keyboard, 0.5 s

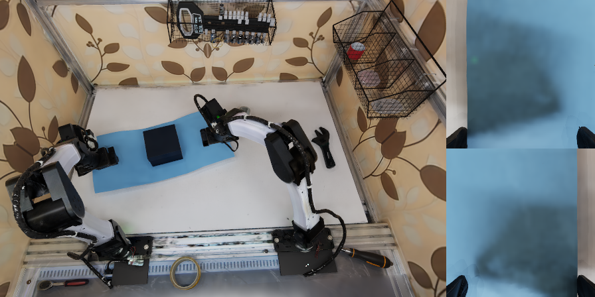R -20 830 538, -17 92 36, 96 7 28, 91. L -446 826 419, -2 94 33, 94 -9 33, 93. Camera 875, 0 86 51, 100 -1 0

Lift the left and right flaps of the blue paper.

R> d13 r13 w4 k2 j7 x1 L> a14 r13 s5 i2 l7 x1
